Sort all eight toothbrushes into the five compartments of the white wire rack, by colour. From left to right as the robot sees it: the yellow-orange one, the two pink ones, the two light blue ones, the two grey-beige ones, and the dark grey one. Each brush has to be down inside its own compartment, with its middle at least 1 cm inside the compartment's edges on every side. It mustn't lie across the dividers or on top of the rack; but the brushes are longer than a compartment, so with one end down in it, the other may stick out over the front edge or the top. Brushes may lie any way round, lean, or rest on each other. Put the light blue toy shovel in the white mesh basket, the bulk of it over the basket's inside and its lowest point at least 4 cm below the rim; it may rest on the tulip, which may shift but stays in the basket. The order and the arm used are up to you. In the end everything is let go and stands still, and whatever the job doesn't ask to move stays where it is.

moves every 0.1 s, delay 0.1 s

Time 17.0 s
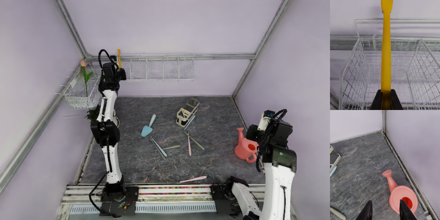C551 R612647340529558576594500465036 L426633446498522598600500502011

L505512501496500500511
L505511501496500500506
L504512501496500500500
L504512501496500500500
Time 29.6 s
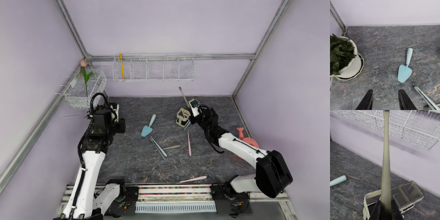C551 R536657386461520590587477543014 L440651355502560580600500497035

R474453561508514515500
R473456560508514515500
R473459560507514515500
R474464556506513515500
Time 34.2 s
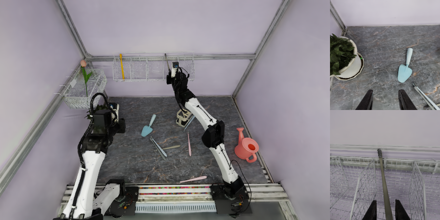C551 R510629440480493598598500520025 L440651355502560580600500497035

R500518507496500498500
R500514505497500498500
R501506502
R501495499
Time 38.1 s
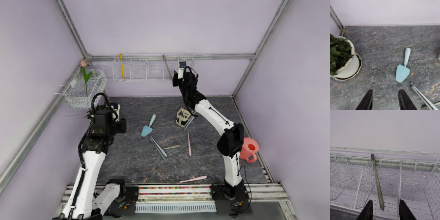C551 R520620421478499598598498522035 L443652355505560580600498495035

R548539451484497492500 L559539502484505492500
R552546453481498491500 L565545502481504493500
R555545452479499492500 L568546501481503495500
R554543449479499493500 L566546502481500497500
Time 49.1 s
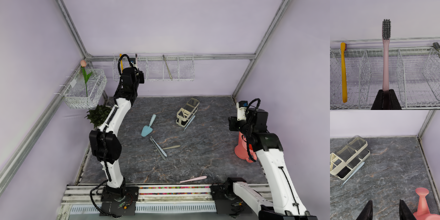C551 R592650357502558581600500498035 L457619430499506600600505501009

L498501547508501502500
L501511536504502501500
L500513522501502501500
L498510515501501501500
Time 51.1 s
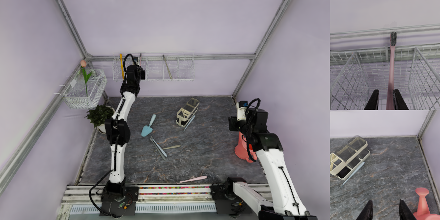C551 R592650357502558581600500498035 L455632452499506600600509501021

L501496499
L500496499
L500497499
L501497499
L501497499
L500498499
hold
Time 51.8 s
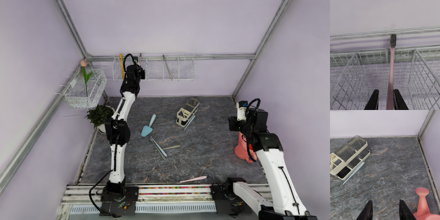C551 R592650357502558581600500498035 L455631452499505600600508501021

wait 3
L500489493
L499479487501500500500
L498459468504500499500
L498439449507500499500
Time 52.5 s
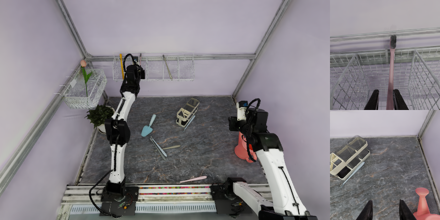C551 R592650357502558581600500498035 L455631452499505600600508501021

L499443428506500498500
L502450417507499498500
L516492424498502499519
L533529440489504500519
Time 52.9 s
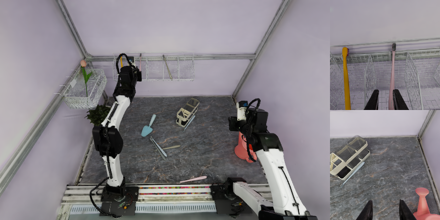C551 R592650357502558581600500498035 L454620431499505600600508501025

L548559458482507501511
L553576467477507502500
L552577468476507503500
L549569464477506504500
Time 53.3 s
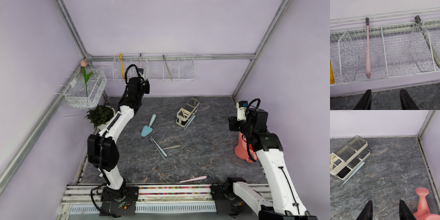C551 R592650357502558581600500498035 L470636417508520598599510490039

L547559461479506505500
L546554459481506506500
L545555458481506507500
L544558458481506508500
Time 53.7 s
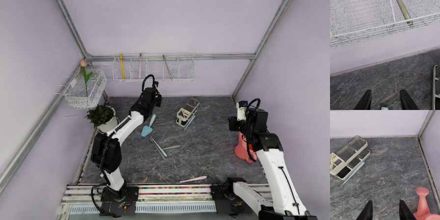C551 R592650357502558581600500498035 L488656407517541590596512476039

L544561460481506510500
L544567462481506512500
L544577462480506514500
L543582462479506516500
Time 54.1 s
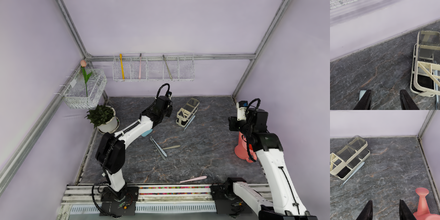C551 R592650357502558581600500498035 L506670395523554581592515464039

L542579461481505517500
L542572462483505518500
L541559466486505516500
L539550470489504515500
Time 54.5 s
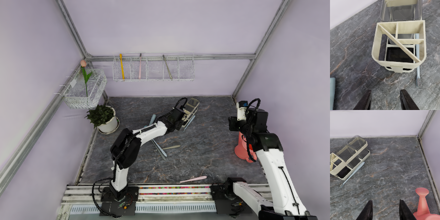C551 R592650357502558581600500498035 L522695383521572567584522450039

L528536479493502511500
L519527485495501509500
L505516492497499506500
L498508496498498505500
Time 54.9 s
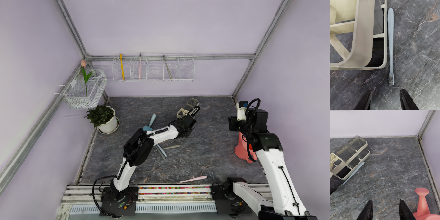C551 R592650357502558581600500498035 L534705376520577560578525443039

L494505498499497504500
L494504498499497504500
L495505498499497504500
L495505498498497504500
L496505498498497503500
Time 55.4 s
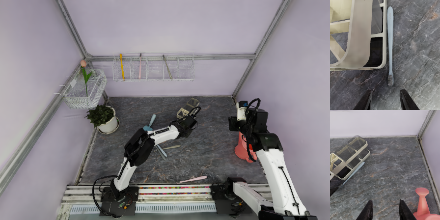C551 R592650357502558581600500498035 L534706376518578560579525444039

L497505497499498503500
L498505497
L499503497
L500502499
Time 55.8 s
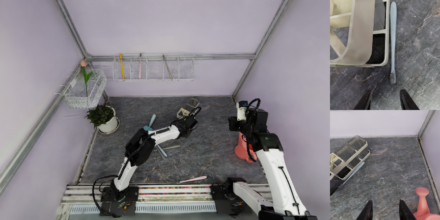C551 R592650357502558581600500498035 L533707376515579560579527445039

L500500500
hold
hold
L505503504500503499483
L509507507501504498483
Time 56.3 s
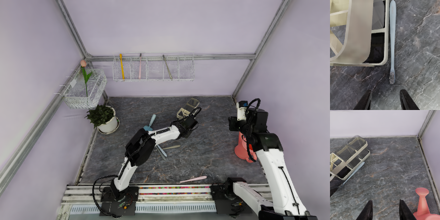C551 R592650357502558581600500498035 L533707376514579560579527445035

L512516513501506498490
L515521517501507497500
L514519516501506497500
L510515516502503497500
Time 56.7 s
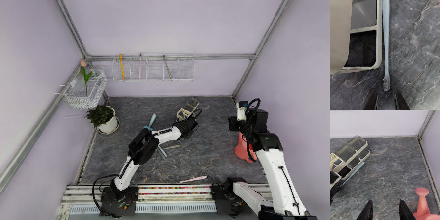C551 R592650357502558581600500498035 L535714377515580558576528442023

L507509514502502497500
L506506513502501497500
L505501511502501497500
L503501509501501497500
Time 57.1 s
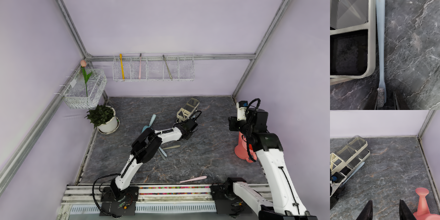C551 R592650357502558581600500498036 L537719379516580558576528441023

L501501507
L501501506
L500501506
L500501506
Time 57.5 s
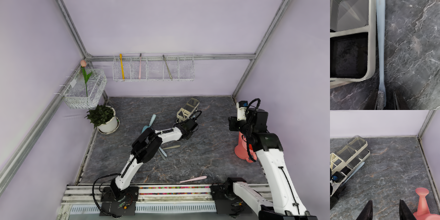C551 R592650357502558581600500498036 L537719379517579559576527442022

L500501505
L500501503
hold
hold
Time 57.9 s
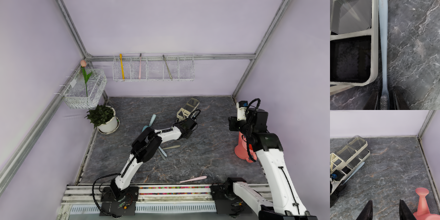C551 R592650357502558581600500498036 L537719381518579559577526441022

hold
hold
L500502499500500501495
L501504500500500501495
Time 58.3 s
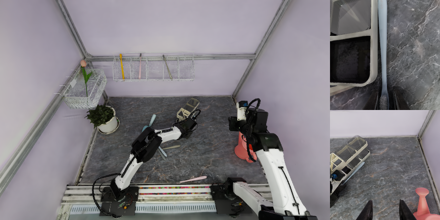C551 R592650357502558581600500498036 L537719381519579559576526441021

L500503500500500501492
L500503500500500501492
L499503499499500501493
L499502499499500501495
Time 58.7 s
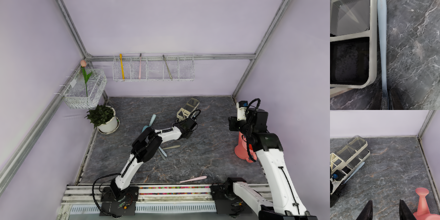C551 R592650357502558581600500498036 L538719381519578559576526441012

L499502499499500501495
L499502499499500501495
L498502499499500501495
L498502498499500501495
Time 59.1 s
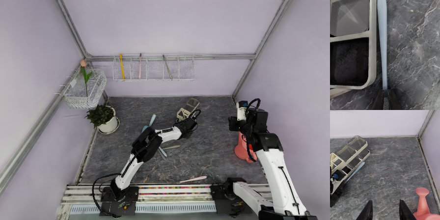C551 R592650357502558581600500498036 L538719381519578559576526441008

L498502498499500501506
L497496494498500503500
L497490491497501504500
L502476484497503504500
L509463477498505503500
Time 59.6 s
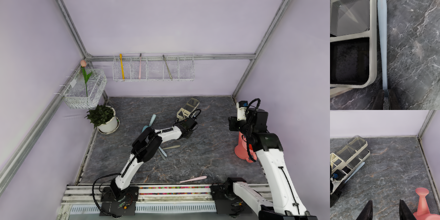C551 R592650357502558581600500498036 L538719381518580558576526440008

L513457479500505500500
L519452480503505497500
L516456488504504495500
L511459496505502494500
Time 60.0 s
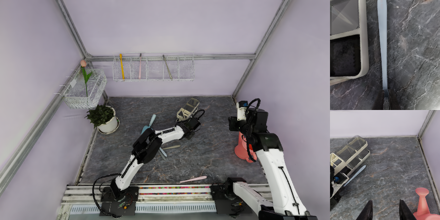C551 R592650357502558581600500498036 L540716376516582554572528436008

L507462500505501494500
L506464500505500494500
L506464501505500494500
L507464502505500494500
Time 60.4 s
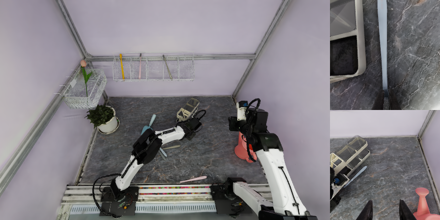C551 R592650357502558581600500498036 L541715375517583554571528435008

L507466502505500494500
L506475502504500495500
L504488500502500497500
L502501499
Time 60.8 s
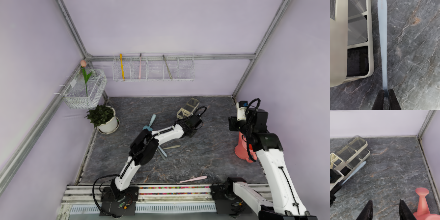C551 R592650357502558581600500498036 L542705375521579557573526437008

L501506499
L501506500
L500506501
L500506501
L500506501
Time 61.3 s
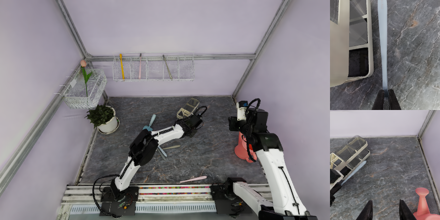C551 R592650357502558581600500498036 L543704375522579557573526436008

L499506500
L499507500
L498507500
L498507499
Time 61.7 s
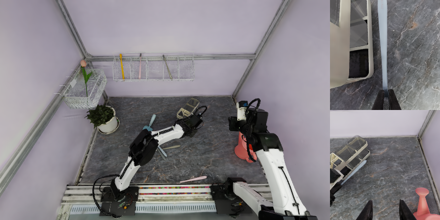C551 R592650357502558581600500498036 L543704375523578558573526437008

L498507499
L493501496497500504500
L489494493496500507500
L493462497499500502500
L499427505504500496500
L497392522516498481500
L489370535526496469500
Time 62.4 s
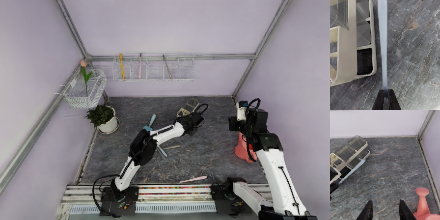C551 R592650357502558581600500498036 L543697376522579558573526436008

L466372541534493463500
L451380550539490460500
L442406549537489466500
L443421546536490471500
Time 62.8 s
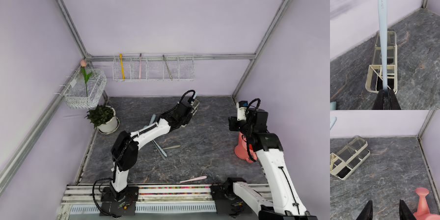C551 R592650357502558581600500498036 L534669385535555576583519448008

L445433542531491479500
L443435540528491484500
L441430541525490488500
L439429540523490492500
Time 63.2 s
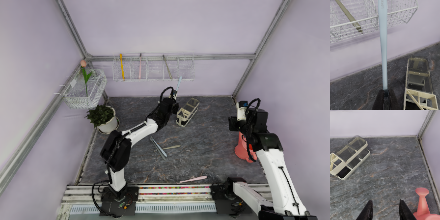C551 R592650357502558581600500498036 L512658403528525592594512468008

L439430539519490496500
L440428541518490498500
L451434548516492498500
L462454554511494500500
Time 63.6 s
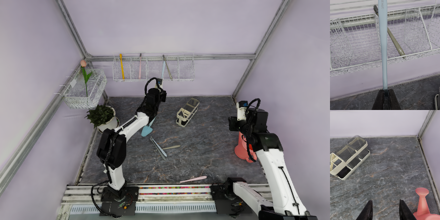C551 R592650357502558581600500498036 L491641417515509599598511484008

L481480559506498501500
L496497559502501502500
L503507543501502503500
L503510527500503503500
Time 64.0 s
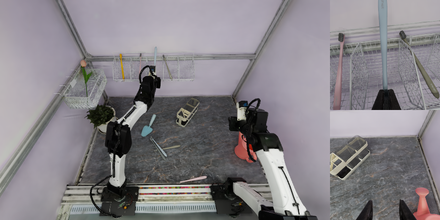C551 R592650357502558581600500498036 L483633435508499600599510492008

L500504510500502502500
L498492504502502501500
L496485501503501501518
L496485501503501501518
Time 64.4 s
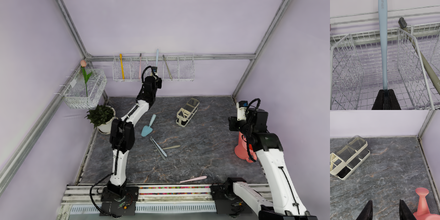C551 R592650357502558581600500498036 L485639441509502600599511491010

L496486501503501501512
L496486501503501501500
L497489501502501501500
L498495501
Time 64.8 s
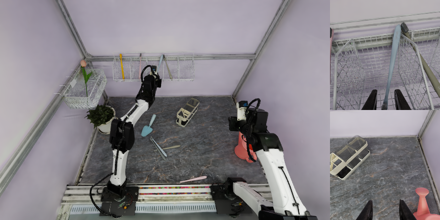C551 R592650357502558581600500498036 L484636441509500600599511491025

hold
L501502500
L501502500
L501502500
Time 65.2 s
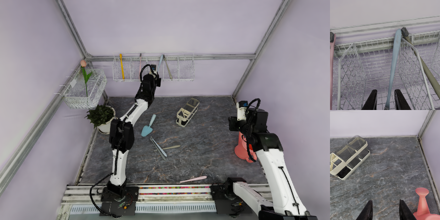C551 R592650357502558581600500498036 L484635441510499599599512490025

hold
hold
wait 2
L498489494
L497479487
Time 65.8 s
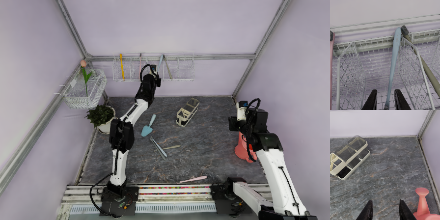C551 R592650357502558581600500498036 L484635441510500599599512490025

L494466468501499499500
L491452450502499497500
L491468435495499491514
L494491431487499486514
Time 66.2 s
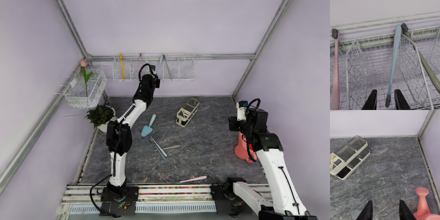C551 R592650357502558581600500498036 L482633435510504599599512489028

L501536430472497480508
L504575434460495477500
L503594433453491477500
L500597429452488478500
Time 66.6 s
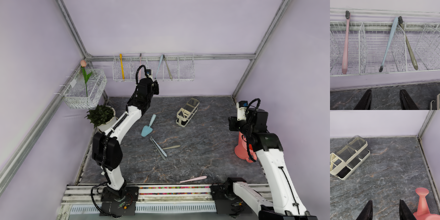C551 R592650357502558581600500498036 L482637414512524596599493490039

L497587425455483481500
L496578422458480483500
L495572423461476487500
L493571423463474491500
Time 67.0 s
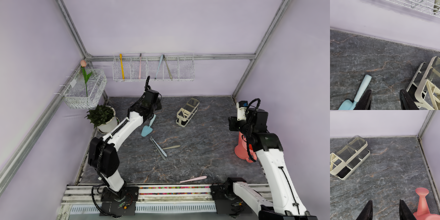C551 R592650357502558581600500498036 L484660397509558581597476506039

L492571424465472496500
L491569425467471499500
L491569428471471504500
L491573430472471509500
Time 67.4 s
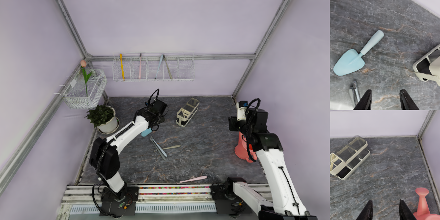C551 R592650357502558581600500498036 L487681374500584555589475538039

L491571437476476513500
L491563444481480515500
L489544459488487513500
L489530471492492512500
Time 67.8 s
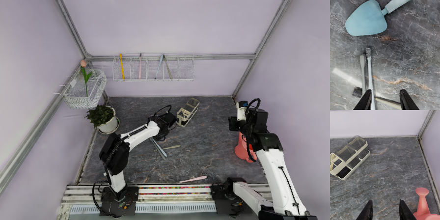C551 R592650357502558581600500498036 L489699358487593534582491556039

L487517482496495510500
L486510487498496509500
L485507488498497508500
L485506489498498508500
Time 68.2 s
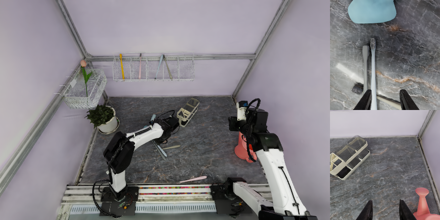C551 R592650357502558581600500498036 L491704354482594529579496561039

L485506489498499508500
L485506488498499508500
L487506489498499507500
L491503493498499504500
